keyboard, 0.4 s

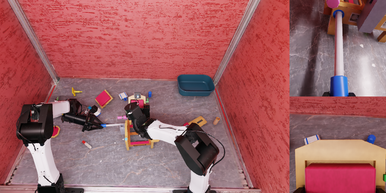R -23 736 532, -7 44 89, 100 0 8, 70. L -224 823 456, 88 47 -6, 7 -25 -97, 17. Camera 872, 2 78 63, 100 -2 0

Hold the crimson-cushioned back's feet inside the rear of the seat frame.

R> a3 r1 s1 j1 x11 L> d4 f2 s5 q1 j2 x15
